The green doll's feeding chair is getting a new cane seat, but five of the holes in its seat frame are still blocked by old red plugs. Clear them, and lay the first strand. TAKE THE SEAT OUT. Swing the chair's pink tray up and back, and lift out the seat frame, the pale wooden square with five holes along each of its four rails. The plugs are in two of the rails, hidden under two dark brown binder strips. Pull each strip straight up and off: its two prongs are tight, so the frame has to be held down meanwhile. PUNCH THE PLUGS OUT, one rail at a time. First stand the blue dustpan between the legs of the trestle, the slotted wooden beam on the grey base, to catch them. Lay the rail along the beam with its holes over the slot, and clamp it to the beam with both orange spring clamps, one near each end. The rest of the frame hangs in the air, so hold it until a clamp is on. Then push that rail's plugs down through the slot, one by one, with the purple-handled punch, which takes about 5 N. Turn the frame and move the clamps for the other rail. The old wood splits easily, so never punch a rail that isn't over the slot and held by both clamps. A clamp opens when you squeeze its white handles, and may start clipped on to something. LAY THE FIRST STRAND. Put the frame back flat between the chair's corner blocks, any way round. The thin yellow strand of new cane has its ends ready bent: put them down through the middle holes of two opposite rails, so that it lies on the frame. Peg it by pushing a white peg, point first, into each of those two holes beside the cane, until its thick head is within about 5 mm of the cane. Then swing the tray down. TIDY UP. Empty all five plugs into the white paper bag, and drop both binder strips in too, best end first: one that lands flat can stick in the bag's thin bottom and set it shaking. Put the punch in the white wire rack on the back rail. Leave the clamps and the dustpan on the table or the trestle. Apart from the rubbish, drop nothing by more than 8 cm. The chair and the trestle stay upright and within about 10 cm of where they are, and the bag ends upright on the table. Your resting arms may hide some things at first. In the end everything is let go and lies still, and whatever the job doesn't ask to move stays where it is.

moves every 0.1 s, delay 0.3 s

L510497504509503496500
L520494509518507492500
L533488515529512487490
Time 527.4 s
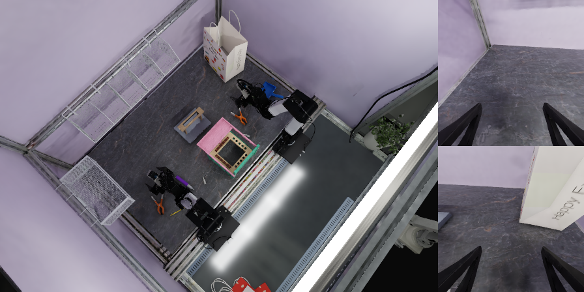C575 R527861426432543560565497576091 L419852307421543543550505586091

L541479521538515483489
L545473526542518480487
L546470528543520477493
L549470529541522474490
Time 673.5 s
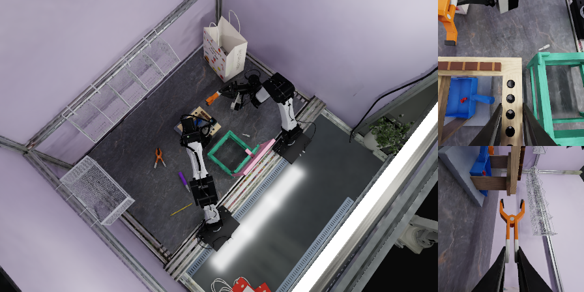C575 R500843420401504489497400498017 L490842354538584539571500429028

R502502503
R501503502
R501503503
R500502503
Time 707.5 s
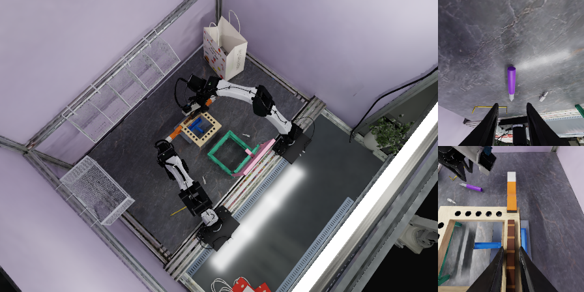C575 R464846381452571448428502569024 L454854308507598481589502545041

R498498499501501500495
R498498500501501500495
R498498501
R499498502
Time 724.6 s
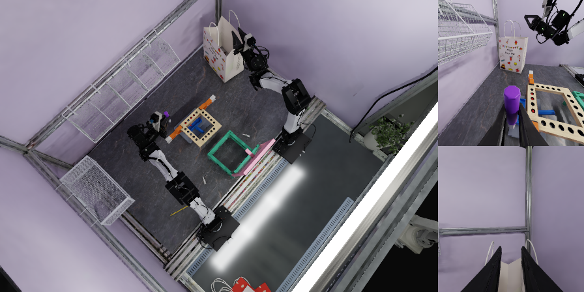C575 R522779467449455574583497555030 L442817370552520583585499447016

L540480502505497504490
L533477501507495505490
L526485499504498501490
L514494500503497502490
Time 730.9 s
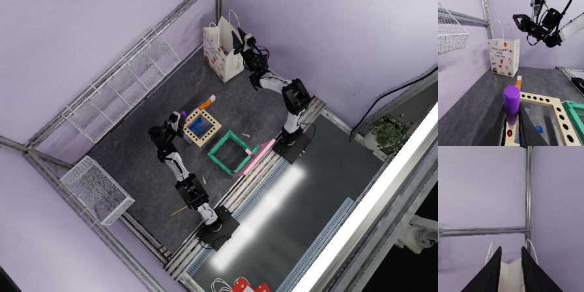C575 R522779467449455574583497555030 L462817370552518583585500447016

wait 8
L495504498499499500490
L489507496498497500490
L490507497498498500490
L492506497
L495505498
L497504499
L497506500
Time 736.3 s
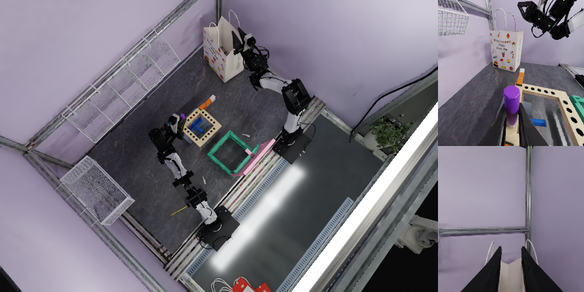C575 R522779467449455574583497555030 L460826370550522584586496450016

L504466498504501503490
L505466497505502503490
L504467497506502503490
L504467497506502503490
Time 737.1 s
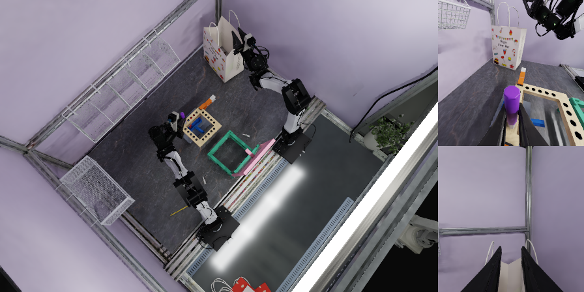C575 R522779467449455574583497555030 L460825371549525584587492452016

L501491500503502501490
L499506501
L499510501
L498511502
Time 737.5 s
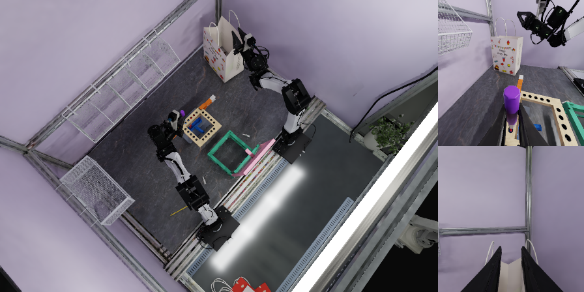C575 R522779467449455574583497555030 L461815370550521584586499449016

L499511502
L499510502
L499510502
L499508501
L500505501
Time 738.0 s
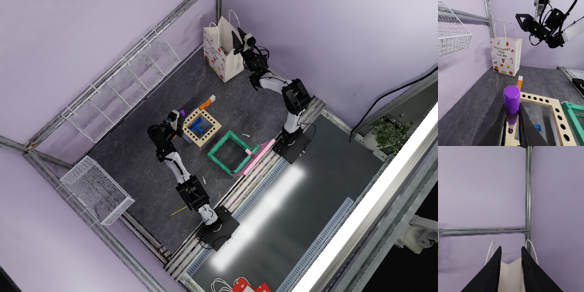C575 R522779467449455574583497555030 L461815370550521584586499449016

L500502500
hold
hold
hold
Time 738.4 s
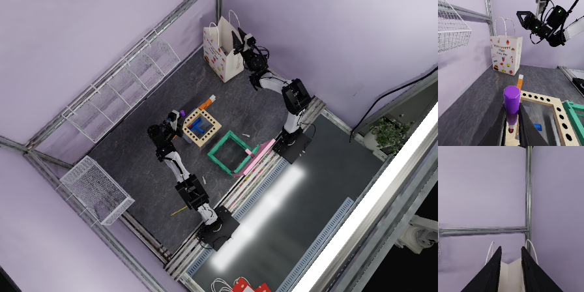C575 R522779467449455574583497555030 L461817371550521584586498449016

hold
hold
hold
L506502505
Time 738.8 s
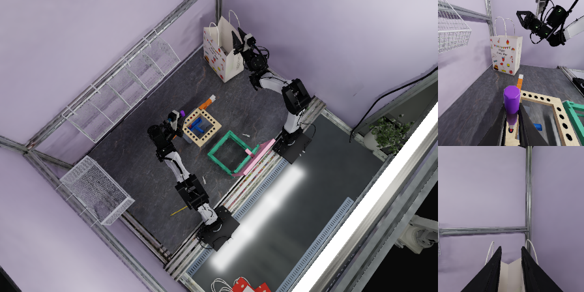C575 R522779467449455574583497555030 L461817370550521584586498449016

L511503511501500500490
L515504515502500500490
L517505518502500500490
L515504516
L510501513502499500490
L504499508
L501498506
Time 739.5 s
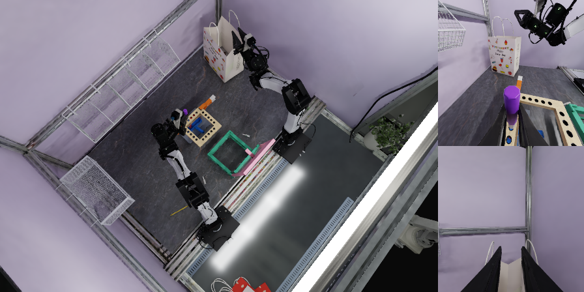C575 R522779467449455574583497555030 L466819374552520583585499448016

L500500504
L501500504
L501503504
L501506503
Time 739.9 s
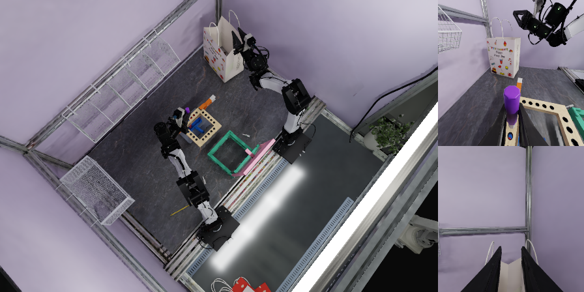C575 R522779467449455574583497555030 L466819375551519584585500448016

L501508503
L501509502
L501508502
L501507502
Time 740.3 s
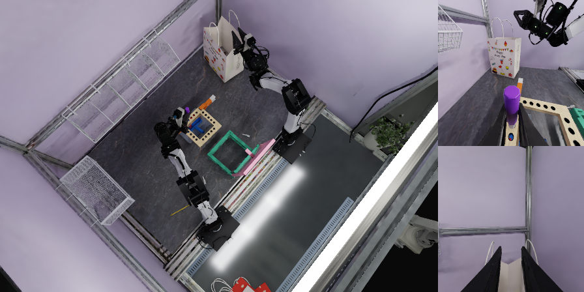C575 R522779467449455574583497555030 L466820376551519584586500448016

L501509502499499499490
L501511502
L501517501496499498490
L500523501493498497490
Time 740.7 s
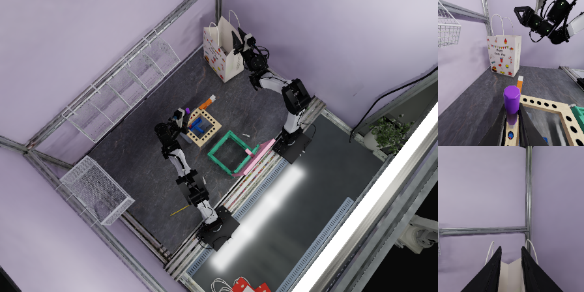C575 R522779467449455574583497555030 L466822376551519584586500448016

L500530501491498496490
L500536500489497495490
L500536500488497495490
L501540499486497494490
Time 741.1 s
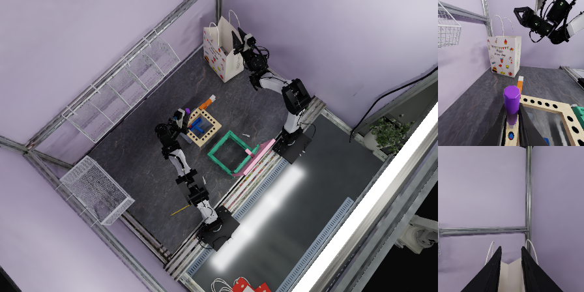C575 R522779467449455574583497555030 L466822376551518584586501448016

L500544499485497493490
L500546499484496493490
L500549499483496493490
L500552498482496492490
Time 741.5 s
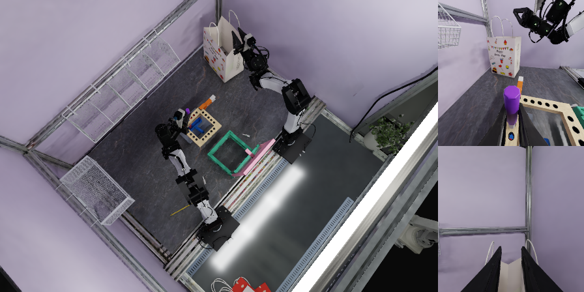C575 R522779467449455574583497555030 L466822376551517584586501448016

L500555498481496492490
L500557498481496492490
L500557498481496492490
L500557498481496492490
L500557498481495491490
L499557498480495491490
L499557498480495492490
L499557498480496492490
L499556498480496492490
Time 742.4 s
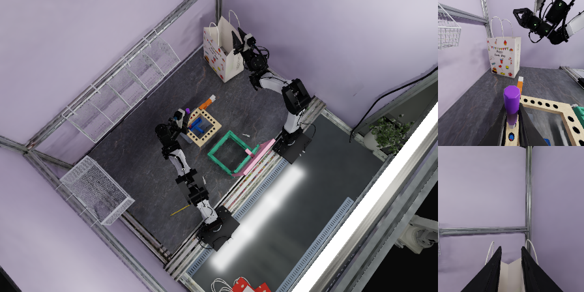C575 R522779467449455574583497555030 L466822376551516584585502448016

L499556498481495492490
L498545498484496493490
L497535498487496495490
L497525498490497496490
L497514499494498497490
L498507499496498498490
L499499499498499499490
L499493500
L499487500
L500484500
L500481500
L500481500
L500481499
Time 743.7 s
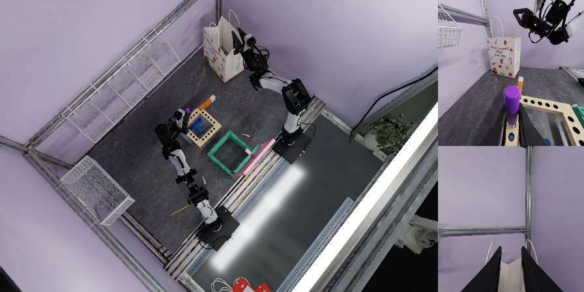C575 R522779467449455574583497555030 L466822376551517584586501448016

L500481499
L500481499
L500481499
L500481499
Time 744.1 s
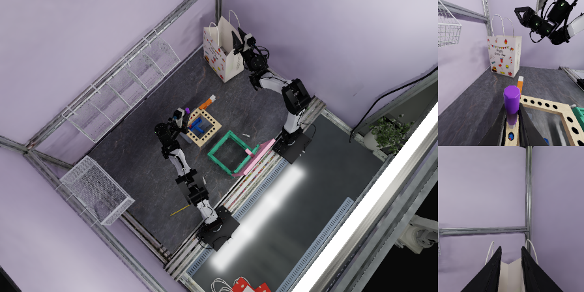C575 R522779467449455574583497555030 L466822376551518584586499448016

L500482499
L500483500502500502490
L500488500
L500496500
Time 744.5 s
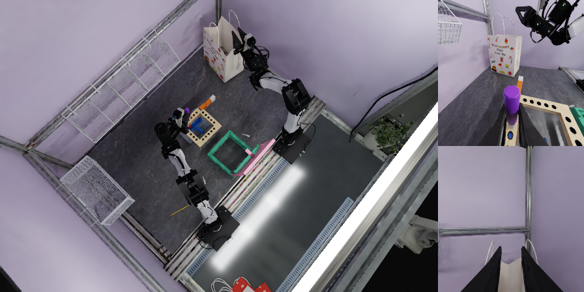C575 R522779467449455574583497555030 L466819376550519584586498449016

L500502500
L500504500
L500504500
L500504500
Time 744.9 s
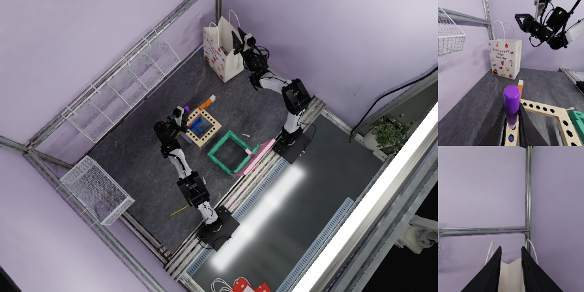C575 R522779467449455574583497555030 L466816376550518585586500449016

L500503500
L500503500
L500503500
L501503500
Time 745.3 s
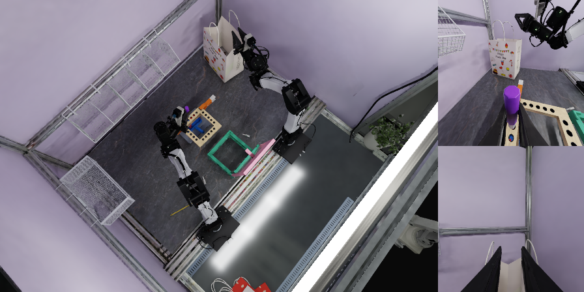C575 R522779467449455574583497555030 L466817376550518585586500449016

L501503500
L500503500
L500503500
L500503500
L500503500
L500503500
L500503500
L502505501
L504507502
L505509503
L503507503
L504508504500500499490
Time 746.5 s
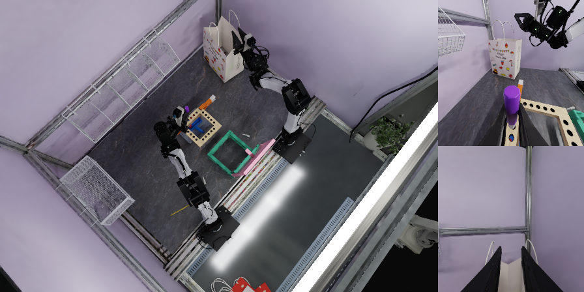C575 R522779467449455574583497555030 L466817376550519585586500449016

L504510505
L503511505
L502510505
L501509504
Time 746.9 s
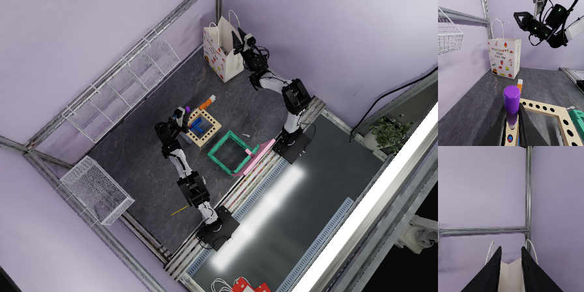C575 R522779467449455574583497555030 L467818376550518584586501449016

L500507503
L500507503
L500508503497499498490
L500507503
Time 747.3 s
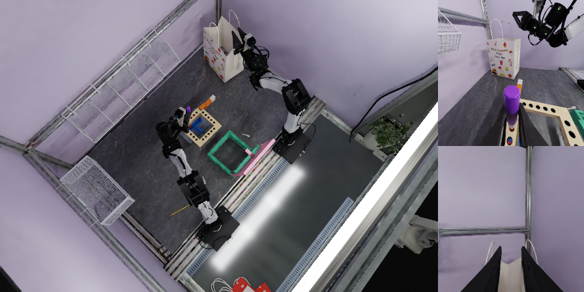C575 R522779467449455574583497555030 L468819376551518584586502448016

L500505502
L500502501
hold
hold
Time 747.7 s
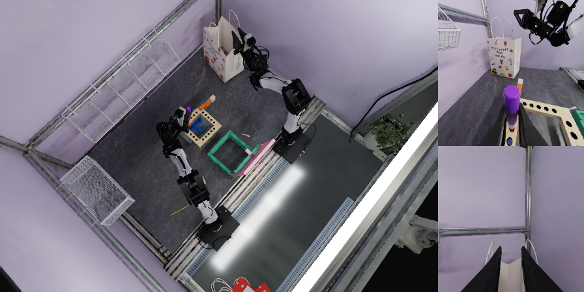C575 R522779467449455574583497555030 L468820377550518585586500449016

hold
hold
hold
L500498500
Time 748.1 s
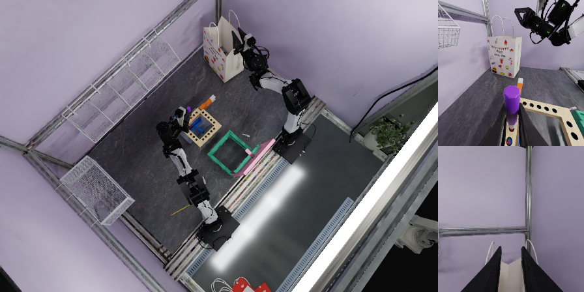C575 R522779467449455574583497555030 L468821377550519584586499449016

L500498500
L500497500
L500497500
L500500500
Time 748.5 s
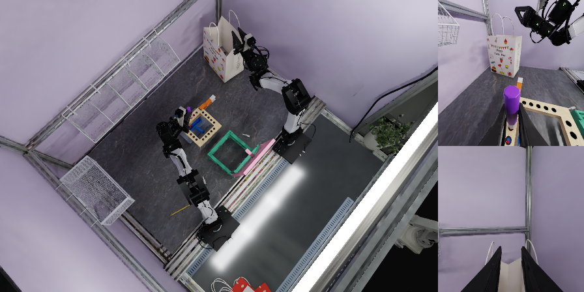C575 R522779467449455574583497555030 L468821377550519584586498449016

L500502500
L500504500
L500507500
L500511500
L500514500
L499520499498500499490
L499525498496499498490
L499527497494499498490
L499533497491498497490
L499534497491498496490
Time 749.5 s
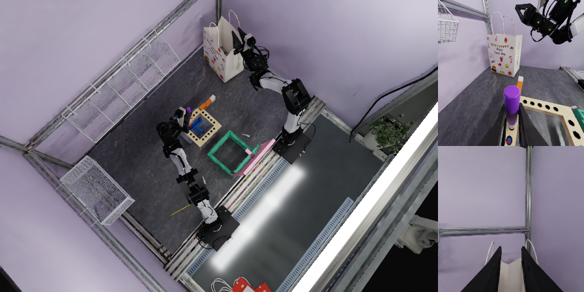C575 R522779467449455574583497555030 L468823377550519584586499449016

L499538496489498496490
L499541496488498495490
L500544496487498495490
L500546495487498494490
L500543494487498494490
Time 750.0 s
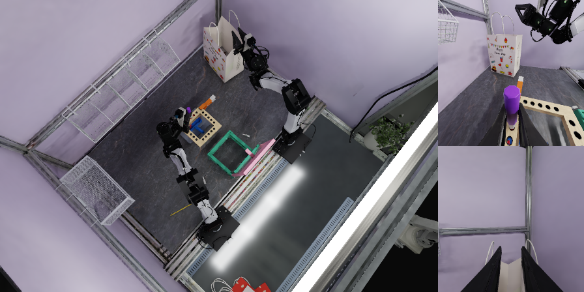C575 R522779467449455574583497555030 L467824377550520584586498450016

L501540494488498495490
L501542494487498494490
L501542494487498494490
L501541494487498494490
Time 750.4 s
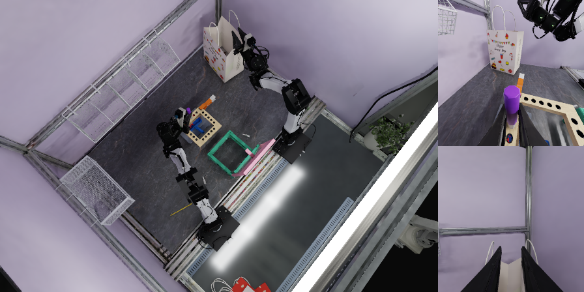C575 R522779467449455574583497555030 L467826378550521584586496450016

L501542494487498494490
L501542494487498494490
L501541494487498494490
L501542494487498494490
L501541494487498494490
L501541494487498494490
L501529495491498496490
L501518497494499498490
L500509498497499499490
L500499499499500500490
L500492499
L500486499
L500479499
L500472499
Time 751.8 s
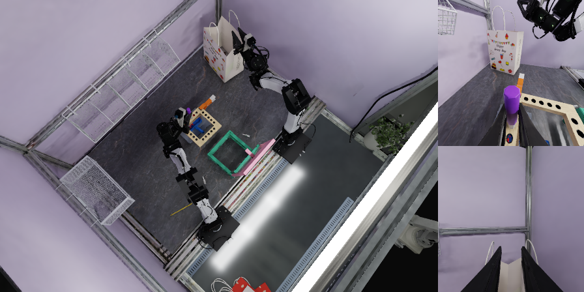C575 R522779467449455574583497555030 L467826378550521584587496450016

L500469498
L501465497503500502490
L501465496505501503490
L502465496506501503490
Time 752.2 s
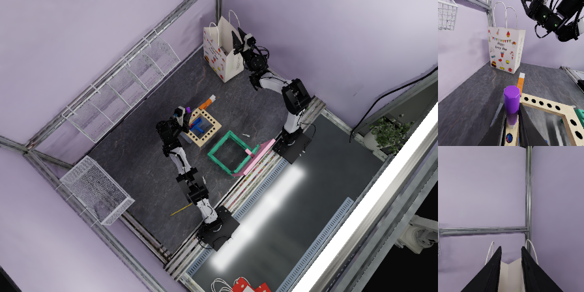C575 R522779467449455574583497555030 L467826378549525584587492452016

L502465495507502503490
L503465495507502503490
L503465495507502503490
L503465495507502503490
